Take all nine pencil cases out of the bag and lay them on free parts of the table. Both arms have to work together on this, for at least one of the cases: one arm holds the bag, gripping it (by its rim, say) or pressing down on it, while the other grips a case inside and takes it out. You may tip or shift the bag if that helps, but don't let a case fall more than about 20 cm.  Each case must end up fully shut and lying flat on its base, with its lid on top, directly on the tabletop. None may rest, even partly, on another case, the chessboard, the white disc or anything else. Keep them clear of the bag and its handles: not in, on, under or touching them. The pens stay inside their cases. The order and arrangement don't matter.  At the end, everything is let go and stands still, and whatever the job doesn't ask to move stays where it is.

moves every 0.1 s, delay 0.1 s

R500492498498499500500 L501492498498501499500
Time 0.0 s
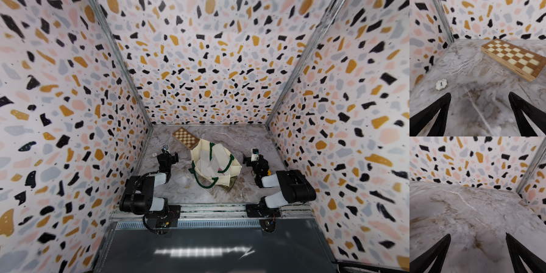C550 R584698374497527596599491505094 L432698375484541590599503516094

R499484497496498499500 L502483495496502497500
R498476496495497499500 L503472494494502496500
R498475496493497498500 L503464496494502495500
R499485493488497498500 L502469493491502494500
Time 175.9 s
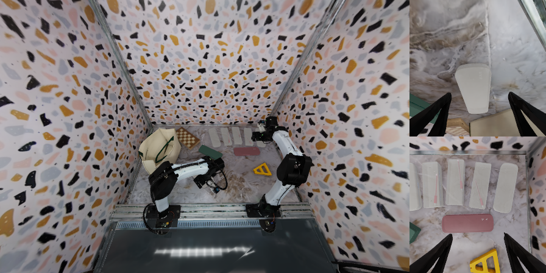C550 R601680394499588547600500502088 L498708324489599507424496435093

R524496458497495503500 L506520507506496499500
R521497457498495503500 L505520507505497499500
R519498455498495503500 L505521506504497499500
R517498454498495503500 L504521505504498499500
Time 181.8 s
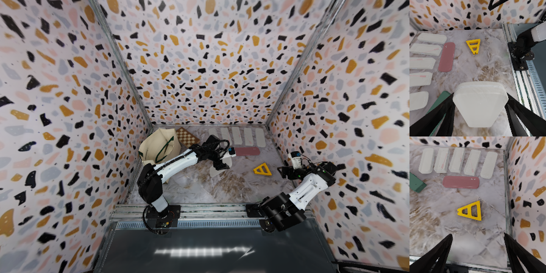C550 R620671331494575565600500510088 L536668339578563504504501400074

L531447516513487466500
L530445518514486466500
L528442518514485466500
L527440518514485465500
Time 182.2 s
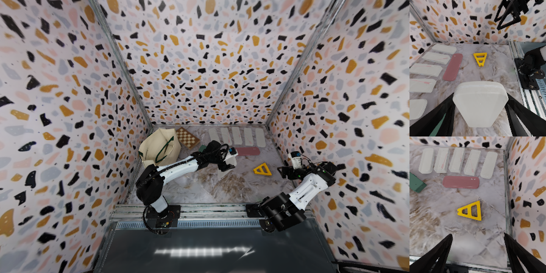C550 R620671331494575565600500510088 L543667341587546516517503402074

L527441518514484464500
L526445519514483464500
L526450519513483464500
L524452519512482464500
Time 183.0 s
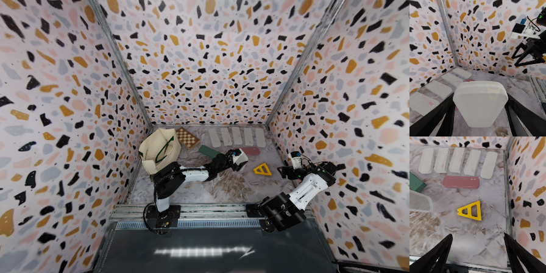C550 R620671331494575565600500510088 L560664347589503545545503411074

L494511505508494482500
L495507503507497484500
L496505502507498486500
L496517501505499490500
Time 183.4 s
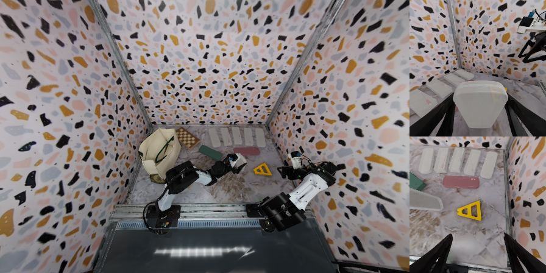C550 R620672331494575565600500510088 L560673349586491550550501413074

L497515500503499494500
L498513500
L484520491497499505500
L470528484495499509500
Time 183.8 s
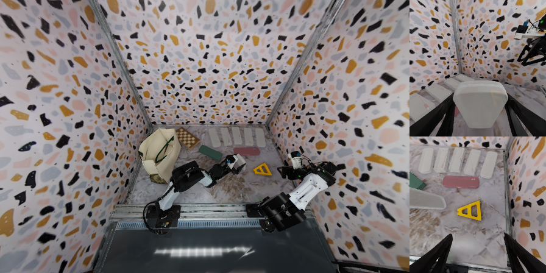C550 R620672331494575565600500510088 L558675348585481550550500414074

L461538478491499516500
L462540478488499520500
L470538483486499523500
L477537486486500525500
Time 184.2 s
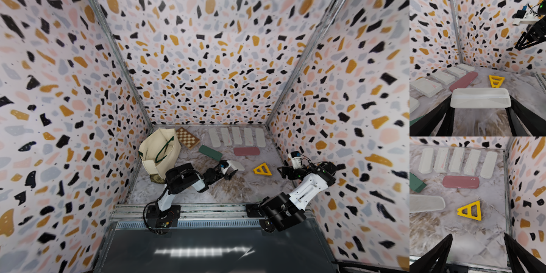C550 R620672331494575565600500510088 L546684342586497551551500414074

L480535488485500525500
L480537488485500526500
L478541487484500527500
L478544486484500528500
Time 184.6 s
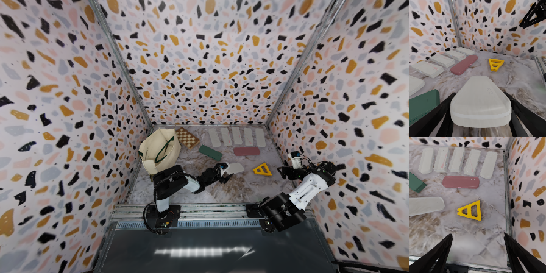C550 R620672331494575565600500510088 L540691338584521550551500414074

L479546487484500528500
L481544488484500527500
L486537491485500525500
L490530493486500523500
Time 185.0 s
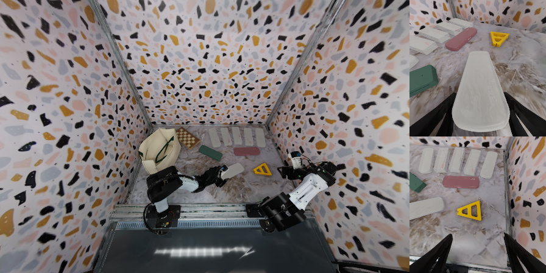C550 R620672331494575565600500510088 L535705335574550544551500414074

L492528494487500522500
L491531493486500523500
L491527493489500518500
L491520493492501512500
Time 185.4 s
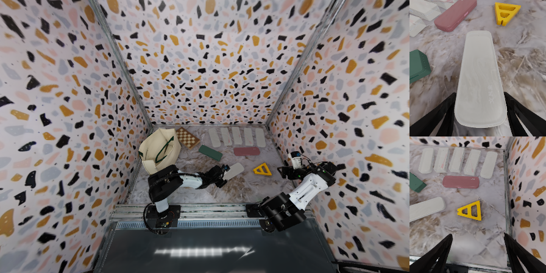C550 R620672331494575565600500510088 L533712334562568538551501414074

L493510494496501506500
L498504497498501503500
L500502498
hold
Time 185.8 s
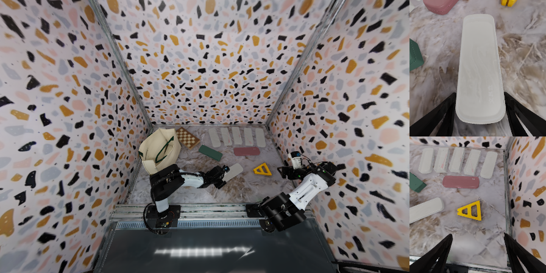C550 R620672331494575565600500510088 L531716333557574535552501414074

L502499500
L503498501
L503497501
L503497501
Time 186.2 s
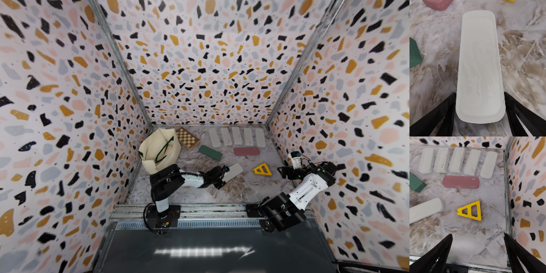C550 R620672331494575565600500510088 L530716333556576534551501414074

L503497501
L503497501
L503497501
L503497501
L503497501
L503497501
L502497501
L502497501
L502497502
L502497502
L502497502
L502497501
L502497501
L502497501
L502497501
L502497501501500499517
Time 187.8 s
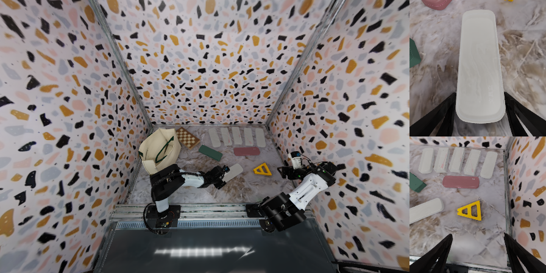C550 R620672331494575565600500510088 L531716333556576534551501414074

L502497501500500499517
L501498501500500499510
hold
L498502499
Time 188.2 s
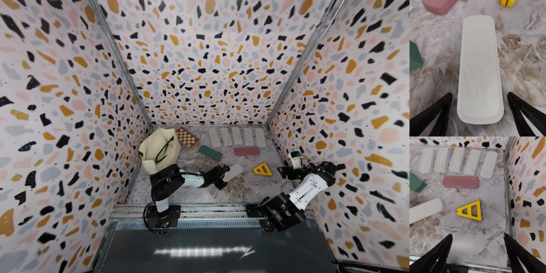C550 R620672331494575565600500510088 L532715333557575534551501414090

L497502499
L493481496
L488460494
L483441491499500502500
L481431490
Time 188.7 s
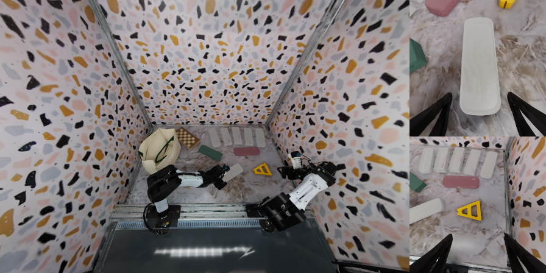C550 R620672331494575565600500510088 L530709332557574534551501414090

L475437487497500505500
L466451484494500510500
L462457482493500513500
L461457481493500513500
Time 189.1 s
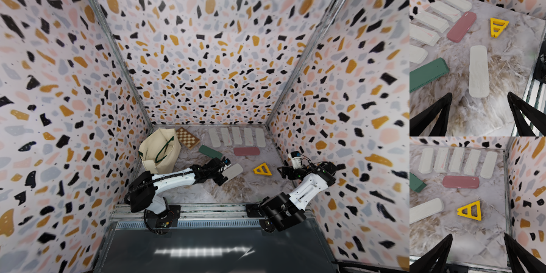C550 R620672331494575565600500510088 L528684330560572535551500414090

L467474485494499511500
L474492489495499509500
L480509492495499509500
L485511495496499507500
